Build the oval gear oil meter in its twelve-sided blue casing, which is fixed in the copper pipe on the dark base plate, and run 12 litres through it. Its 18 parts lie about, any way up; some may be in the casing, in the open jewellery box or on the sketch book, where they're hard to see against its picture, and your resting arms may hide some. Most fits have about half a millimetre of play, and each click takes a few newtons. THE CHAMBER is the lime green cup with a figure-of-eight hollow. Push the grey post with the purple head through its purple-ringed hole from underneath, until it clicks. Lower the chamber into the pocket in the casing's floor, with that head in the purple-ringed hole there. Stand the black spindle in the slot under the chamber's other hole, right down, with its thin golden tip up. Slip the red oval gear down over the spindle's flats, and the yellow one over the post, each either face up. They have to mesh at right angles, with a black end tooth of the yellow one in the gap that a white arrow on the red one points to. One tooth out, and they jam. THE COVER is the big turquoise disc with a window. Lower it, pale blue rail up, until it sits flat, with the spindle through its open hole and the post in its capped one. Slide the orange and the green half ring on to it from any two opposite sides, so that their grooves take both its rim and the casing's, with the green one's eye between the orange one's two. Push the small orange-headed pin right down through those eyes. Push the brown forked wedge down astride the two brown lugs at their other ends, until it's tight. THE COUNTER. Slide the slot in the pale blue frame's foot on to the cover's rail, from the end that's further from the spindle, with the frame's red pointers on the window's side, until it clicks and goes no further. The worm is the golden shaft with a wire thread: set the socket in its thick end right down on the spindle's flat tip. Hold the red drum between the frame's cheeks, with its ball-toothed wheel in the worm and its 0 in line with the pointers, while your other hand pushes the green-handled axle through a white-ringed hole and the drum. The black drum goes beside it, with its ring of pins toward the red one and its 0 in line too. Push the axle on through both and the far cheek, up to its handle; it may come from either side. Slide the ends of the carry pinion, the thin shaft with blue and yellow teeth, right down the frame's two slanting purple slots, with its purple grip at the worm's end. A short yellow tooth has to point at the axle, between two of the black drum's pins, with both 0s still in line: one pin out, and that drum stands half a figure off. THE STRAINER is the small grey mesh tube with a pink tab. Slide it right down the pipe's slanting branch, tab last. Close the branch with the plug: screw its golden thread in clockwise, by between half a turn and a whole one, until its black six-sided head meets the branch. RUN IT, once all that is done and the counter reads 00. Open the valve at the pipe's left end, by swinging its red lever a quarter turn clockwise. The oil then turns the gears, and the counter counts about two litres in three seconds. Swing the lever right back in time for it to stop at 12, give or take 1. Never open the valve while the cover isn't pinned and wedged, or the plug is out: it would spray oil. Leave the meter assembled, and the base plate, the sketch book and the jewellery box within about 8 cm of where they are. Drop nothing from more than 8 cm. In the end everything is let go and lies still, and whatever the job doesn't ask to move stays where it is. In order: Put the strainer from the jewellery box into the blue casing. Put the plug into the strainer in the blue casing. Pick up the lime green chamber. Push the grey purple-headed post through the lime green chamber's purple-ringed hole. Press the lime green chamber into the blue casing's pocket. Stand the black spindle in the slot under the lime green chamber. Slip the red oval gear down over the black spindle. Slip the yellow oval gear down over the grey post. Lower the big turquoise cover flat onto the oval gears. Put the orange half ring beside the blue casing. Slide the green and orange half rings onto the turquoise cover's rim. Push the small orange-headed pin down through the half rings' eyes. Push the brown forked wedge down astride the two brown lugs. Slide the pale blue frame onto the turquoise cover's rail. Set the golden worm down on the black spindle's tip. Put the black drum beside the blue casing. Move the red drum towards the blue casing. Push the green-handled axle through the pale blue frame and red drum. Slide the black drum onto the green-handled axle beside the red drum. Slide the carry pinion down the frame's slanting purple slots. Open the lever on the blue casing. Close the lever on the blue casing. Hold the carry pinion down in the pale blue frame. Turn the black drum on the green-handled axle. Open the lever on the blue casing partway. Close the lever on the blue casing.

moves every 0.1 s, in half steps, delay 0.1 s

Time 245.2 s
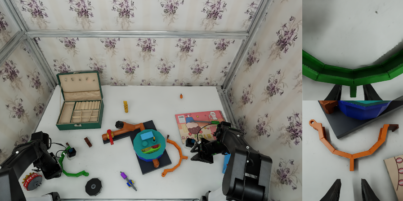C550 R549706335444582509516500599032 L391716321500600500564500423033

hold
hold
hold
L500500500500500500475
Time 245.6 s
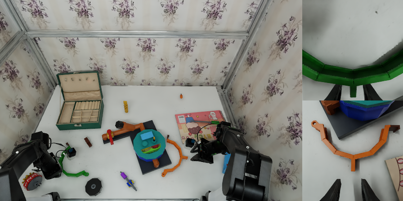C550 R549705335443582508515501599032 L391716321500600500564500423033

L502500499500500500475
L502500499500500500489
hold
hold
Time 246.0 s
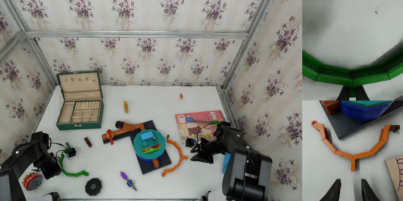C550 R549705335443582508515501599032 L391716321500600500564500423009

hold
L500500500500500500491
L500500500500500500491
L500500500500500500492
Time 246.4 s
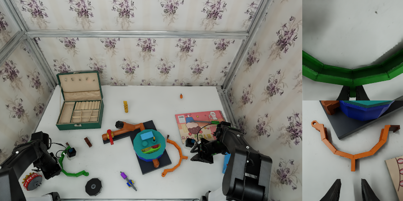C550 R549705335443582508515501599032 L391716321500600500564500423009

hold
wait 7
R491512502
R482524506502502499500
R478534507
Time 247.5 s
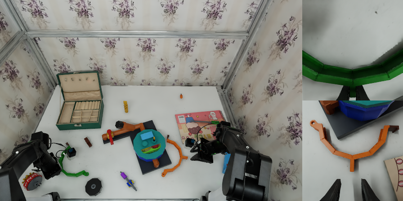C550 R548706335444582509514500599032 L391716321500600500564500423009

R479536509
R489524511500506500500
R491522512501506502500
R492518509501506502500
